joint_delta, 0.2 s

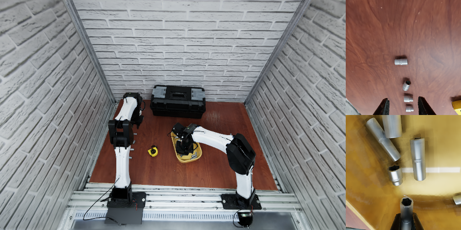R joints 48 115 88 -58 -10 53, 246 7 63, -9 16 -98, -9 -98 -15, 11. L joints -1 137 130 -93 -8 5, 423 323 94, -18 15 -97, -12 -98 -13, 35. Camera -113 66 891, 63 0 -78, 1 -100 1

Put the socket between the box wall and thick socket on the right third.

R463410519388496457493 L447439434494583662507
